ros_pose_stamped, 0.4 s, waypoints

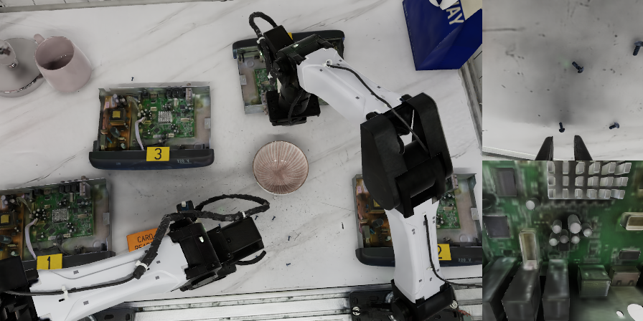R 397 -128 16, -1 -1 -100, 6 -100 1, 4. L 98 62 30, 0 0 -100, 28 -96 0, 18. Camera 39 -1 833, 32 -2 -95, -7 -100 0
right_pose: {position: {x: 0.3969, y: -0.1277, z: 0.0165}, orientation: {x: 0.999, y: 0.030, z: -0.008, w: 0.006}}
right_gripper: {position: 0.0039}
left_pose: {position: {x: 0.0978, y: 0.0620, z: 0.0295}, orientation: {x: -0.990, y: -0.143, z: 0.001, w: 0.001}}
left_gripper: {position: 0.0176}

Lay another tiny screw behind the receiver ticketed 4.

right_pose: {position: {x: 0.3972, y: -0.1276, z: 0.0167}, orientation: {x: 0.999, y: 0.030, z: -0.007, w: 0.005}}
right_gripper: {position: 0.0180}
left_pose: {position: {x: 0.0973, y: 0.0624, z: 0.0266}, orientation: {x: -0.990, y: -0.141, z: 0.000, w: 0.003}}
left_gripper: {position: 0.0183}
